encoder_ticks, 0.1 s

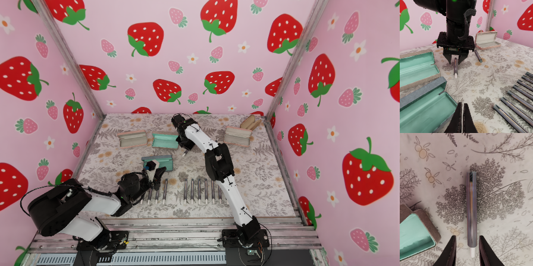R joints 33 144 133 -67 9 67, 465 -40 48, 26 -2 -97, -57 -81 -13, 29. L joints -41 86 13 63 -1 0, 276 68 116, 75 -63 -19, -64 -77 0, 3. Camera -148 -78 893, 65 -3 -76, -2 -100 3
2428,3685,3558,1287,2153,2807,29,1577,3027,2195,2762,2038,2052,3

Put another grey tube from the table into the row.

2423,3731,3592,1271,2155,2807,29,1577,3027,2195,2762,2038,2052,3
